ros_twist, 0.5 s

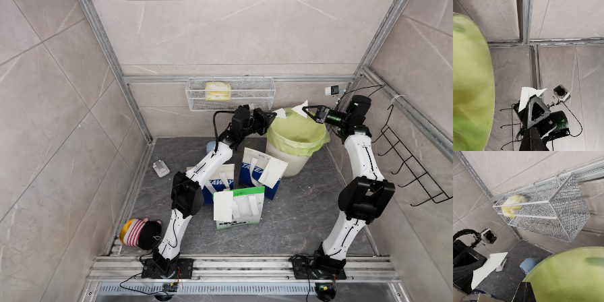R 523 -270 408, 58 82 -5, 70 -52 -49, 0. L 499 -133 396, 54 -84 4, -3 4 100, 0. Camera -122 62 887, 65 1 -76, 0 -100 -1

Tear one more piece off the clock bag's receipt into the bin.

right_twist: {linear: {x: -0.001, y: 0.000, z: 0.001}, angular: {x: 0.00, y: 0.00, z: 0.01}}
right_gripper: {position: 0.000}
left_twist: {linear: {x: 0.000, y: 0.000, z: 0.000}, angular: {x: 0.00, y: 0.00, z: 0.00}}
left_gripper: {position: 0.000}
